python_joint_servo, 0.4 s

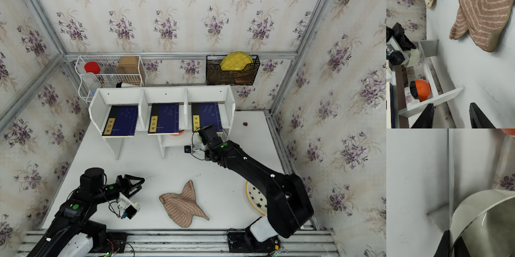R joints 32 87 64 -29 20 -67, 361 -142 157, 68 2 -74, 74 4 68, 4. L joints -15 32 21 -24 38 113, 182 148 146, 47 -75 -46, -24 39 -89, 41. Camera -138 -65 864, 65 0 -76, 0 -100 0
right.servo_j([0.550, 1.520, 1.109, -0.512, 0.349, -1.174])
right.gripper.move(0.004)
left.servo_j([-0.257, 0.565, 0.364, -0.420, 0.669, 1.975])
left.gripper.move(0.041)

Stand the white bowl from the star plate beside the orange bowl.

right.servo_j([0.577, 1.456, 0.957, -0.231, 0.444, -1.206])
right.gripper.move(0.042)
left.gripper.move(0.042)
